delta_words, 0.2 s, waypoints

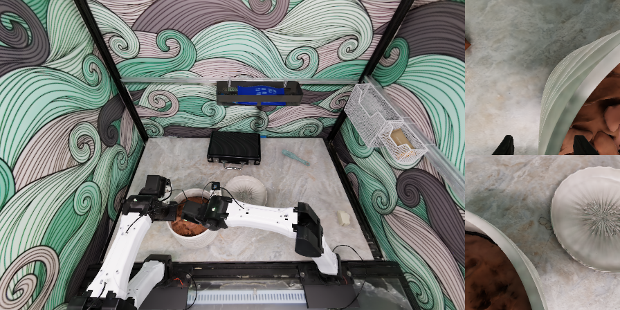R -52 742 327, -1 85 52, 100 0 3, 45. L -242 739 323, 0 94 33, 100 0 1, 47. Camera 885, 1 77 64, 100 -1 0

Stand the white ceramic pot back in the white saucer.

R right 1 down 2 tipaway 0 close 4 L tipaway 0 close 5
